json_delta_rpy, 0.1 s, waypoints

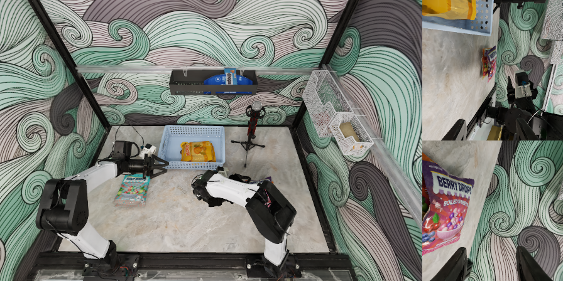R 270 -211 171, 53 -75 -40, 28 -30 91, 46. L 344 130 172, 15 -94 -29, 7 -29 96, 46. Camera -118 -74 912, 64 1 -77, 1 -100 0

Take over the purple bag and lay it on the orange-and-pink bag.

{"right": {"position": {"x": 3.0, "y": 6.9, "z": 2.3}, "rotation": {"roll": 1.8, "pitch": -0.6, "yaw": 1.5}}, "left": {"position": {"x": 0.0, "y": -0.6, "z": -0.7}, "rotation": {"roll": 0.2, "pitch": -0.1, "yaw": -0.4}, "grip": 0.51}}
